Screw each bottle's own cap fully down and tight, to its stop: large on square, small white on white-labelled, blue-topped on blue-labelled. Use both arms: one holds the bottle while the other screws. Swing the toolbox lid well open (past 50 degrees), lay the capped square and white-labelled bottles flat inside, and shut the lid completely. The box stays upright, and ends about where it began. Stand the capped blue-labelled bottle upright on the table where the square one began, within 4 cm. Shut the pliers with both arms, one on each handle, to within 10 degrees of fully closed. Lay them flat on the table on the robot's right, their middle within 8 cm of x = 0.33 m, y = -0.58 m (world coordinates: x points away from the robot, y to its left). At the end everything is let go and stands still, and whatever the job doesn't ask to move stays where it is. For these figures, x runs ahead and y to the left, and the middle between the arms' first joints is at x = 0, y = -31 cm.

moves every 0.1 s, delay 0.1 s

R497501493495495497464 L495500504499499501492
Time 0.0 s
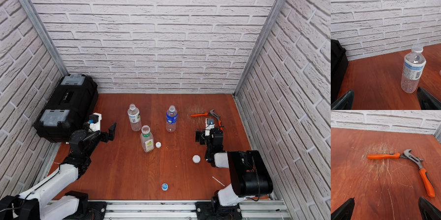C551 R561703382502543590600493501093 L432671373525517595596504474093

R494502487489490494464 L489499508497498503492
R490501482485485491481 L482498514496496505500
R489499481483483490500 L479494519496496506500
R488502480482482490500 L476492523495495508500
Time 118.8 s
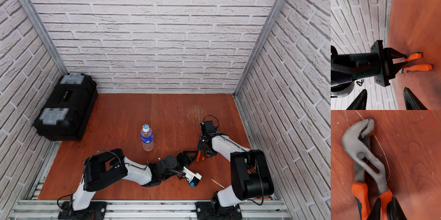C551 R561716359513594531591501459017 L540697339582522552479597493055

R502508493 L493489501
R502508493 L495489502
R502507493 L498491502
R501504496 L499497500
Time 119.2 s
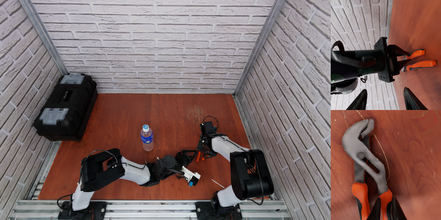C551 R561717358514594531591500459017 L539694339583521553480598493055

R501503496
R501502496
R501502496
R501502496
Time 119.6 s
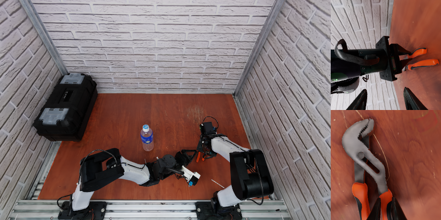C551 R561718358514594531591500459017 L539694339583521553480598493055

R501502496
R501502496
R501502496
R501502496
R501502496
R501502496
R501501496
R501501497
R501501497
R500501498
R500501498
R500501498
R500501498
R500501498
R500501498499500500514 L499499500498499500537
R500501498499500500506 L497499499497499501537
R500489499 L496498499496498501519
R500475504 L494498499495498502500
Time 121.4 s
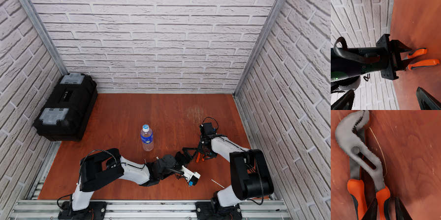C551 R561719356515595528591498459023 L538694339582521553480598492091

R503459508503500501540 L494499499494498502500
R505447512505500501540 L493502499494497503500
R505453514506500501540 L494504499495497503500
R507455511504500501530 L494505498495497503500
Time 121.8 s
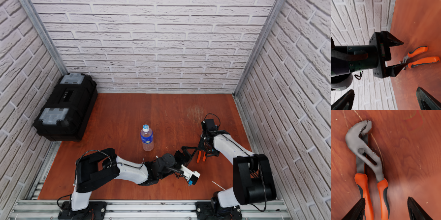C551 R562710356515595527591497459066 L537692339582523553481597488091

R508459508502499501521 L495505497496498503500
R509457509503499501507 L495504497496498503500
R504464510504499502500 L496503497497499502500
R502469508504499502500 L496502498497499502500
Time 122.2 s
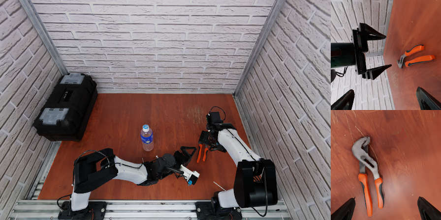C551 R566700357516595526591496458091 L536693339581526553479597485091

R501472508504499503500 L497502498497499502500
R502471509505499503500 L497502498497499502500
R501472511506499503500 L497501498497499502500
R499474511506499503500 L498501498498499502500
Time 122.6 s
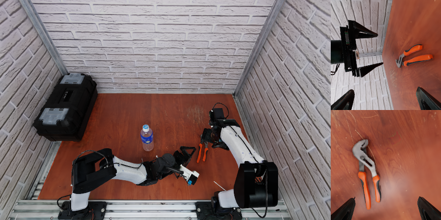C551 R568694357517596524591495459091 L536693338580527553479596482091

R499476511507499503500 L498501498
R499476512507499503500 L499501498
R499477512507499503500 L499501499499499501500
R499475513507499503500 L499500500
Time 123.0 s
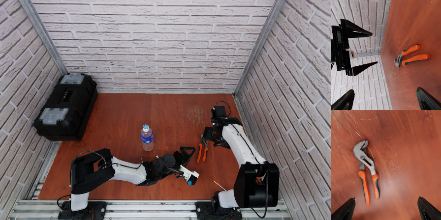C551 R568691357516596524591495459091 L535693338579529553477596481091

R498478512507499503500
R498482512507499503500
R497486511507499503500
R497486511507500503500
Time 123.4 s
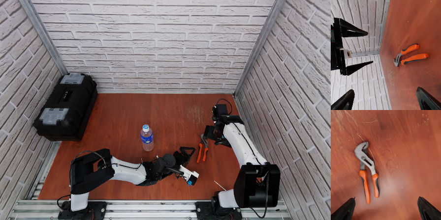C551 R569689357516596524591495459091 L535693338579530554477595480091

R497486512507500503500
R497486512507500503500
R497487511507500502500
R498490509506500501500
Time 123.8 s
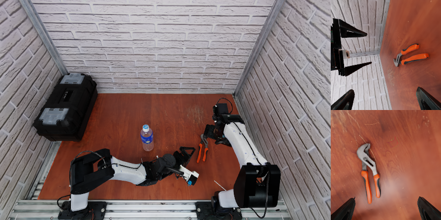C551 R568688358515595526591497459091 L535693338579530554477595480091

R498494506504500501500
R499497504
R499499503
hold
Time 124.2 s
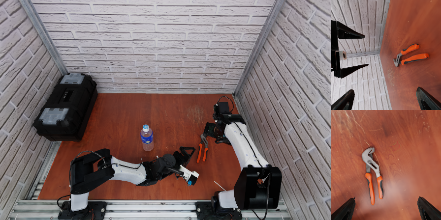C551 R568686360514595530591499460091 L535693338579530554477595480091

hold
hold
hold
hold
